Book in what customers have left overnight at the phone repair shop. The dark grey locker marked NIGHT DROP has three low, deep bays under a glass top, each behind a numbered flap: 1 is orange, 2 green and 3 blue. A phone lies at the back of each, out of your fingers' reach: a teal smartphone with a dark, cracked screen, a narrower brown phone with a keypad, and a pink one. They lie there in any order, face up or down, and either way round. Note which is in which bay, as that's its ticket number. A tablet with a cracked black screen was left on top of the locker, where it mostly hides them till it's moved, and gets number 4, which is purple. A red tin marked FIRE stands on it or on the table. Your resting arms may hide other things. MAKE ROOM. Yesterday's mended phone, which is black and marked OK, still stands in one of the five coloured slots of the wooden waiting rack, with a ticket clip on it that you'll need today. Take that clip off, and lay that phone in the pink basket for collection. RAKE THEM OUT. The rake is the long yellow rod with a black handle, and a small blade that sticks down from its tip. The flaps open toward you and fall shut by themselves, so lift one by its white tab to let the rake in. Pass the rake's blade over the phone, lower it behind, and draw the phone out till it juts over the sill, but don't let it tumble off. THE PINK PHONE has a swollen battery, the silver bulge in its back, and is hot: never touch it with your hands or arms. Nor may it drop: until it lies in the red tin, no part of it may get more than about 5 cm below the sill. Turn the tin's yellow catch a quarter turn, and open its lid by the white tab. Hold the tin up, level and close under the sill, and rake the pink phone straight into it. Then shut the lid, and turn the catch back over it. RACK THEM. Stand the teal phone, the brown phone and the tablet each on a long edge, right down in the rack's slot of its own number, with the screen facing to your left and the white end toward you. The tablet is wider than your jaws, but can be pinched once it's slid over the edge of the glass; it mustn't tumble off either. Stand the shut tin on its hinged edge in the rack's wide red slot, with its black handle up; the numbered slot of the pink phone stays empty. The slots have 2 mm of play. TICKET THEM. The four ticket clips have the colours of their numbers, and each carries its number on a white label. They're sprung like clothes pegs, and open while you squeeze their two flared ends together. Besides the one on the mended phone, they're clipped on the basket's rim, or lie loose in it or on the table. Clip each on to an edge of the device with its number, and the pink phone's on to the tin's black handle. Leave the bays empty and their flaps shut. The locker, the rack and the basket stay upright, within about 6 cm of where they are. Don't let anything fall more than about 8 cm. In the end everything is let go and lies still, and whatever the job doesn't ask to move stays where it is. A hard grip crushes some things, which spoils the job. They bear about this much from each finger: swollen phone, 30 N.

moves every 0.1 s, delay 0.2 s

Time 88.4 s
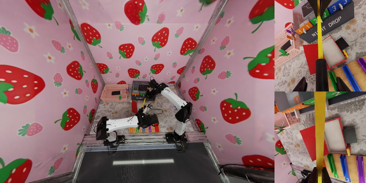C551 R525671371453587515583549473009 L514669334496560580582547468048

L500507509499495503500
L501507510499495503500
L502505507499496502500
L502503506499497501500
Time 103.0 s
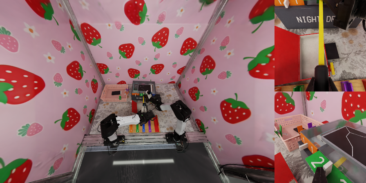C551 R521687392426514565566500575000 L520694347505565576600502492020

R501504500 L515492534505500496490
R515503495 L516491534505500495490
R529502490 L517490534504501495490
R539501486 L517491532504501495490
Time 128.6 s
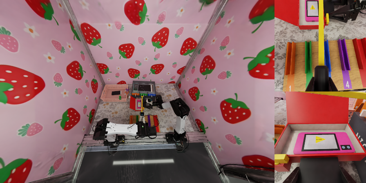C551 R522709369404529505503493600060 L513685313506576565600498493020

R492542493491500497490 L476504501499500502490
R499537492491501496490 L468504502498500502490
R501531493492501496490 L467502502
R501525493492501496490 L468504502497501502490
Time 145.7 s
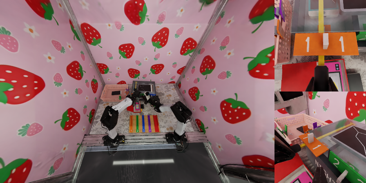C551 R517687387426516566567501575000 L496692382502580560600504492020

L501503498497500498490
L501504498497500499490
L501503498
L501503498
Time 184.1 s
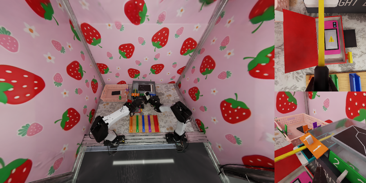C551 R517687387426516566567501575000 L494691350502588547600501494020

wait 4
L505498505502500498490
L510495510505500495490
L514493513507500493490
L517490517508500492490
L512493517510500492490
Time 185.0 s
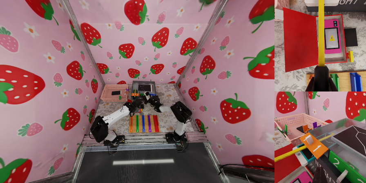C551 R517687387426516566567501575000 L494692350502588547600501494020

L509496517512501492490
L508496516512501492490
L506492515511501494490
L505489515510501497490
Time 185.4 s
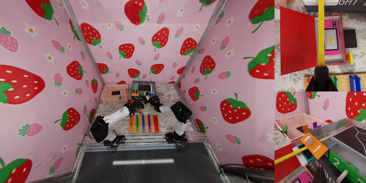C551 R517687387426516566567501575000 L495695350505587550600498494020

L504488515509501498490
L505488514508501497490
L506487514509501497490
L508488514511501497490
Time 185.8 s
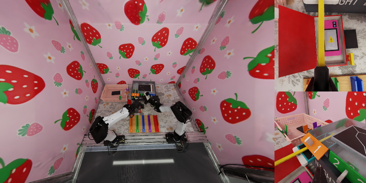C551 R517687387426516566567501575000 L494695350505586550600498494020

L507488513512501498490
L506487513513501498490
L505485513513500498490
L504484513514500497490
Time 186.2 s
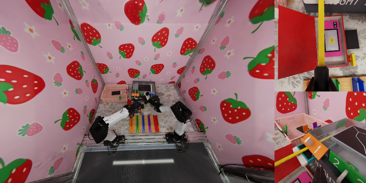C551 R517687387426516566567501575000 L494697351505585552600499494020

L506482513513500497490
L507481514512500496490
L508479516512500496490
L508479516512500496490
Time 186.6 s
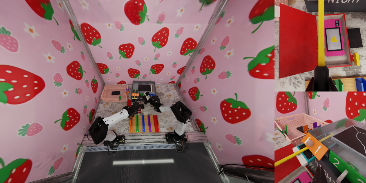C551 R517687387426516566567501575000 L493698350504585553600500493020

L508479516512500496490
L508479516512500496490
L509479516511500496490
L509480516511500495490
L509484514509499495490
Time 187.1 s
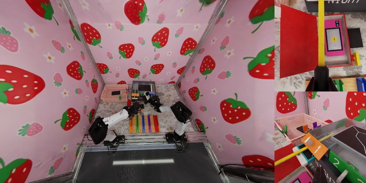C551 R517687387426516566567501575000 L493697350504583555600501493020

L508487511507499496490
L508488511506499496490
L508488511506499496490
L507488510506499496490
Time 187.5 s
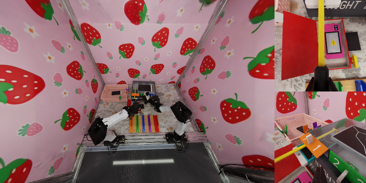C551 R517687387426516566567501575000 L493696351504582557600500493020

L506489509505499497490
L505491507504499497490
L503493506503500498490
L502494504
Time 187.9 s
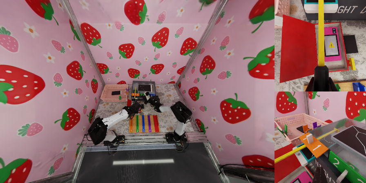C551 R517687387426516566567501575000 L494695352505580560600499493020

L501495503
L501497501
hold
hold
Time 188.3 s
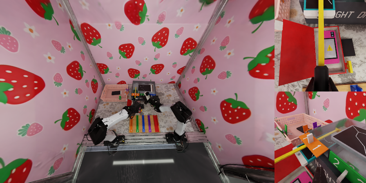C551 R517687387426516566567501575000 L495693354506578562600497493020

L499501499
L499501499
L499501499
L499501498
L499501498
L499501498
L499501498
L500502498
L500502498
L499502498
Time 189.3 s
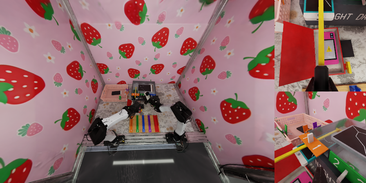C551 R517687387426516566567501575000 L495693354507578562600497493020

R513506498498500499500 L502499501501500499490
R527512496497501499500 L506496504502500497490
R537516494496501498500 L508494507504500495490
R541515493496500498500 L504496503505499497490
R538509492498498499500 L502498500505499498490
R534508491498497500500 L498500497506499499490
R534510490498497500500 L497501494505499499490
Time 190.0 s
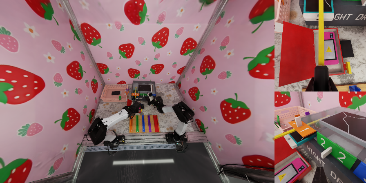C551 R531694386430523567570504571000 L495692354507578562600497493020

R534511489498496500500 L496502491504499500490
R533511489498496501500 L495502491503498500490
R528512500498496501500 L494504486503498501490
R522515511498496502500 L493506482503498501490
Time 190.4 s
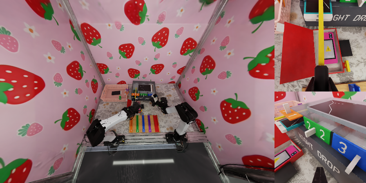C551 R544700385431527567571508570000 L495691352508576565600496491020

R510512510499495501500 L492508478502497501490
R502511505499495500500 L491510477501496501490
R496504499500495500500 L489512476501496502490
R495501498501496500500 L487514475500496503490
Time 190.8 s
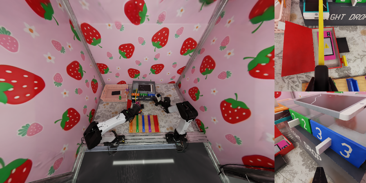C551 R552703389431528567571510570000 L496690347511573568599495489020

R496501499501497500500 L485515475500495504490
R496501500 L484516475500495505490
R497502500 L483517475500495505490
R498502500 L482518475499495506490
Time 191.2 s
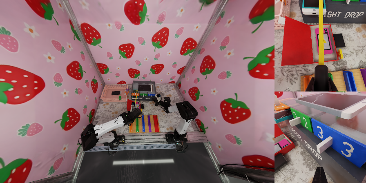C551 R551703388429527565569509571000 L496689340513570570599494488020

R499502500 L480518476499494506490
L479519476499494507490
L479519476499494508490
L479518476499494509490
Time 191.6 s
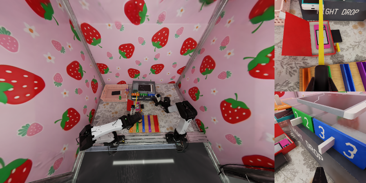C551 R550703388428527564568509572000 L496689333514569571599492488020

L479518476499494509490
L478517476499494509490
L478516477499494509490
L478515478499494510490
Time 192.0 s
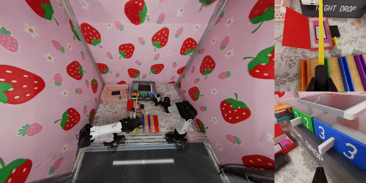C551 R550703388428527564568509572000 L497689326515568572599491488020

L478514478499494510490
L478512479499494511490
L478512479500494511490
L477512480500494512490
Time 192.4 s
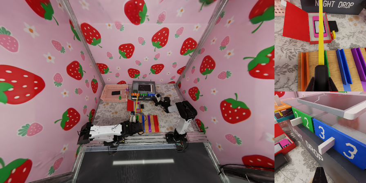C551 R550703388428527564568509572000 L497689318516568572599490488020

L487505481499494512490
L497496482498494513490
L498494487499495513490
L503504493499496513490
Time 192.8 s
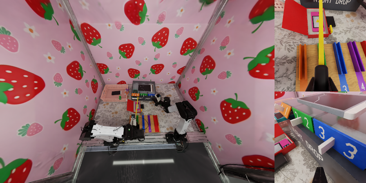C551 R550703388428527564568509572000 L501687312516569571599488490020

L505516498499496515490
L513522500499496516490
L521523500499497514490
L524522500498497512490
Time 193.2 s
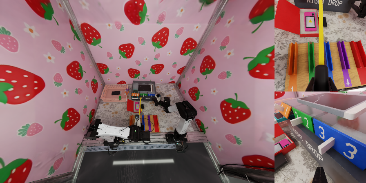C551 R550703388428527564568509572000 L510684310514569571599489491020

L524522501498498512490
L524523501498498512490
L523526501497498513490
L520527501497499514490
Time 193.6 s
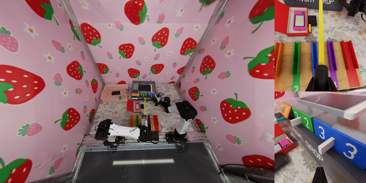C551 R550703388428527564568509572000 L525685310514569571599488492020

L508526500497499514490
L502526500497499515490
L499526499497499515490
L500526500497499515490
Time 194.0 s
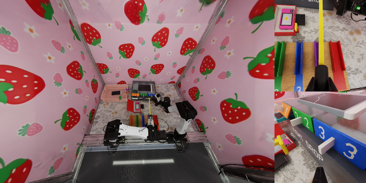C551 R550703388428527564568509572000 L536687310515569571599486492020

L496528500497499516490
L492528500497499516490
L489527499497499516490
L488527499497499516490
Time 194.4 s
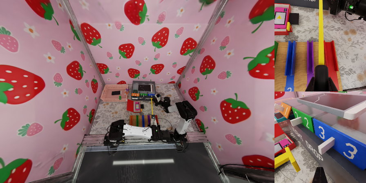C551 R550703388428527564568509572000 L542687311516569570599485492020

L488527499497499517490
L487528500497499517490
L486529500498499517490
L482528500498499517490
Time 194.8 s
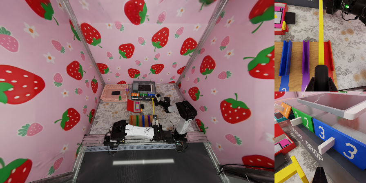C551 R550703388428527564568509572000 L546687311516570570598485492020

L480527500498499517490
L479526500498499517490
L479527500498499517490
L479527500498499517490
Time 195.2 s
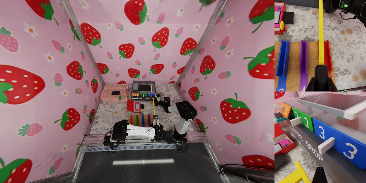C551 R550703388428527564568509572000 L546687311516570570599485492020

L480524499497499515490
L482518497497500512490
R500498500 L486512495496500508490
R500497500 L490507498499500505490
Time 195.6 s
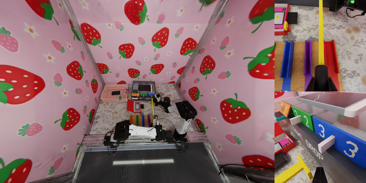C551 R550704388429528564569510572000 L544692311509571569600495493020

R500498500 L493503500500500503490
R500498500 L496501501
hold
L500498501
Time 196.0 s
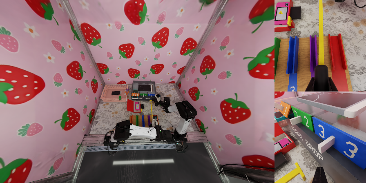C551 R550704388428527564569509572000 L541695310505574567600500493020

L501498501
L501498501
L501497501
L501497501
L501498501
L501497501
L501497501
L501498501
R496498506501499501500 L501497503502500499490
R492496512 L501497504
R490494514502498501500 L501497505503500499490
R490497510501498501500 L501497505503500500490
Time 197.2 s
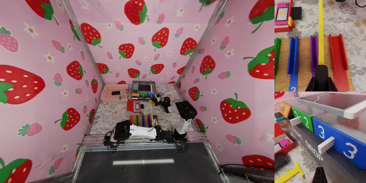C551 R550702389428526565568508572000 L541694311505573568600500493020

R493503503499498500500 L501497505503500500490
R495503500499499500500 L501497506503500500490
R496500500 L501497506503500500490
R496497500501499500500 L501498507504500500490
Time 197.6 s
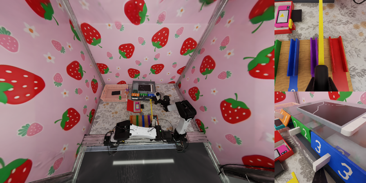C551 R548699392428523565568506573000 L541694311505571570600499493020

R497493499 L500498507504500500490
R497490498502499501500 L500499508504500500490
R497487496 L500499507
R497486495503499501500 L500498505
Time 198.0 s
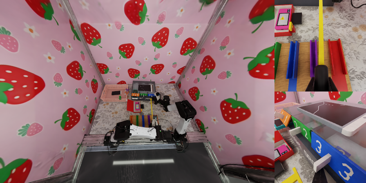C551 R548699392428523565568506573000 L541694313506569572600499493020

R497486493503499501500 L500498504
R497487493503499501500 L500499503
R497488494 L500499503
R497488495503499501500
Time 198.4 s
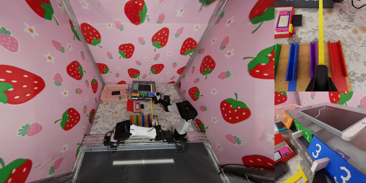C551 R548696391427521565567505574000 L541693313506568573600499493020

R497487496503499501500
R498486497503499501500
R498485497504499501500
R499487498503500501500
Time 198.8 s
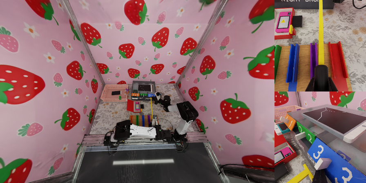C551 R548695390427521565567505574000 L541693314506567574600499493020

R499489499503500501500
R499490499503500501500
R499490499503500501500
R499490499503500501500
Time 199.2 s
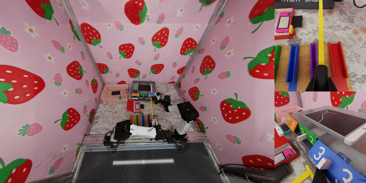C551 R548694390426520565567505574000 L541693314506567574600499493020

R499490499503500501500
R499491499
R499493500
R499495500
R499496501
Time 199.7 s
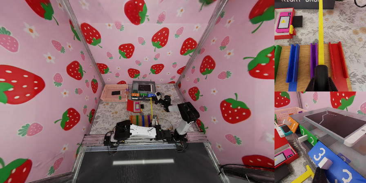C551 R548692389426519565567504575000 L541693314505567574600499493020

R499496501
R499497501
R499497501
R499497501
R499497501
R499497501
R499497501
R499498501
R502504501
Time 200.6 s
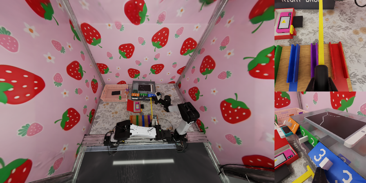C551 R547690389426516565566502575000 L542693314506567574600499493020

R503510501495501499500
R503511500495500498500
R503511500495500498500
R503510500496500499500 L498500499
